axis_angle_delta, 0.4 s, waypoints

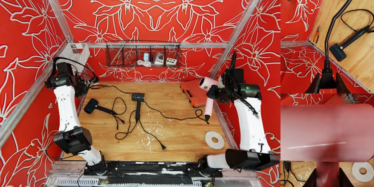R 316 -326 331, 59 -1 -81, -32 -92 -22, 33. L 365 406 326, 59 -1 -80, -74 -41 -54, 27. Camera -151 65 889, 65 1 -76, 1 -100 -1

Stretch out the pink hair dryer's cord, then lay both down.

right position: 0.1 0.2 -1.2; rotation: 0.33 -0.22 -0.92 0.2; gripper: 0.0
left position: 0.4 -5.5 0.0; rotation: 0.82 0.18 -0.54 0.2; gripper: 0.0
